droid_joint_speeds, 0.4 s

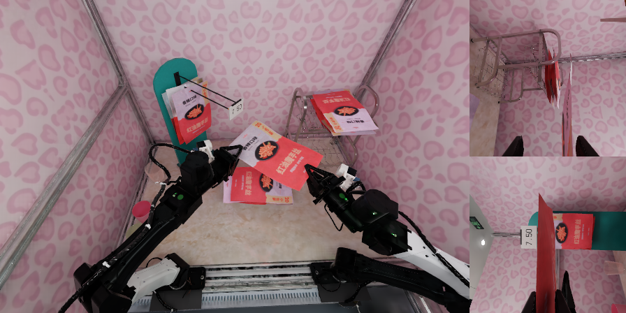R joints 58 34 45 -4 29 86, 205 -137 401, 87 48 9, 9 4 -100, 12. L joints -37 59 59 -4 5 -83, 291 70 391, 74 -66 -8, -1 -14 99, 43. Camera -145 95 870, 66 -2 -75, -3 -100 0

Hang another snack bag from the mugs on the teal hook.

[0.00, 0.00, 0.00, 0.00, 0.01, 0.00, 0.93, -0.01, 0.12, 0.05, 0.08, 0.01, -0.12, 0.53]
